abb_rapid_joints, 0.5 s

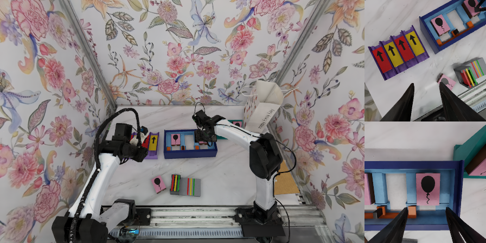R joints 36 114 92 -52 10 31, 376 -69 105, 32 1 -95, 5 -100 0, 73. L joints -4 62 57 -58 11 20, 249 253 190, 43 -22 -88, -45 -89 0, 49. Camera -135 57 881, 64 0 -77, -1 -100 0
T_ROB_R: MoveAbsJ [36.1,114.1,92.0,-51.8,10.5,31.3], vmax, fine, tool0;
T_ROB_R: g_MoveTo 72.5;
T_ROB_L: MoveAbsJ [-4.5,62.2,57.1,-58.1,10.6,19.8], vmax, fine, tool0;
T_ROB_L: g_MoveTo 49.4;

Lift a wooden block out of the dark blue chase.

T_ROB_R: MoveAbsJ [35.2,117.6,88.3,-44.2,10.7,30.9], vmax, fine, tool0;
T_ROB_R: g_MoveTo 72.7;
T_ROB_L: g_MoveTo 50.3;
